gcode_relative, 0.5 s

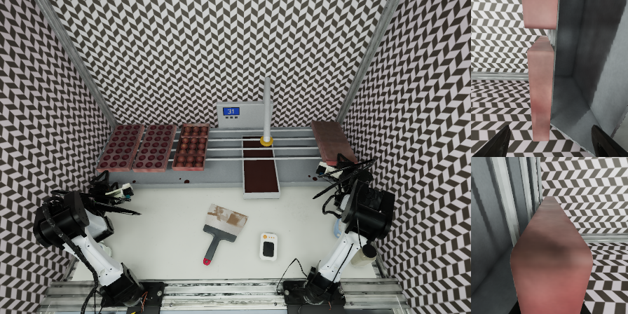R 467 -488 155, 100 -3 -7, 7 -5 100, 24. L 398 478 126, 100 5 -4, -4 -4 -100, 80. Camera -112 -53 879, 64 1 -77, -1 -100 -1

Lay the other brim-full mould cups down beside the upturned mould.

T1 G91 G1 X0.1 Y0.0 Z3.3 A-0.4 B-0.5 C-0.1 S0.0
T2 G91 G1 X-0.1 Y-0.1 Z-0.6 A-0.2 B0.0 C0.0 S79.6
